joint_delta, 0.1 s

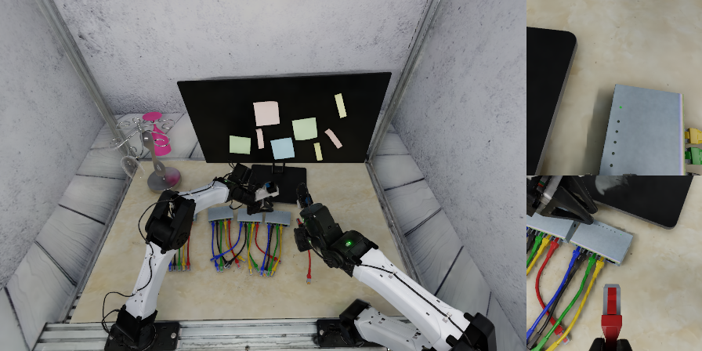R joints 36 55 46 -39 13 14, 250 -173 188, 67 19 -72, 28 -96 0, 6. L joints -31 137 103 -23 42 44, 424 -78 56, 1 -78 -63, -100 -2 1, 14. Camera -146 -47 877, 67 -1 -74, -1 -100 -1

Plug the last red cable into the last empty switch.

R646543521471677701494 L500500500500500500501
